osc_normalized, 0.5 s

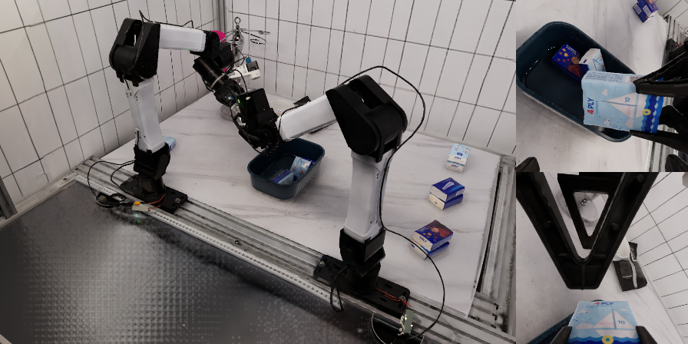R 240 94 182, 81 46 -35, 57 -48 67, 41. L 266 161 189, -3 -81 -59, -80 -34 49, 89. Camera -589 -391 718, 69 41 -59, 52 -86 1

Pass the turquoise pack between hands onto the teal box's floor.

[0.003, 0.002, 0.007, 0.008, -0.007, -0.002, 0.21, 0.024, -0.088, 0.036, -0.052, -0.001, -0.107, -1.00]
